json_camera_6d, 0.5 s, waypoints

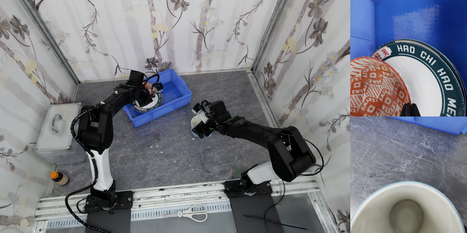R 124 43 968, -45 7 89, 68 -61 39, 85. L -143 -103 1043, 27 2 96, 41 90 -13, 3. Camera 913, -2 -56 -83
{"right": {"position": [0.124, 0.043, 0.968], "rotation": [-0.572, -0.786, -0.234, 0.684, -0.614, 0.394], "gripper": 0.085}, "left": {"position": [-0.143, -0.103, 1.043], "rotation": [0.870, -0.434, -0.235, 0.414, 0.901, -0.130], "gripper": 0.003}}

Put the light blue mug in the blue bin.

{"right": {"position": [0.121, 0.046, 0.971], "rotation": [-0.573, -0.788, -0.225, 0.684, -0.611, 0.397], "gripper": 0.044}, "left": {"position": [-0.146, -0.088, 1.050], "rotation": [0.874, -0.436, -0.216, 0.410, 0.899, -0.157], "gripper": 0.018}}
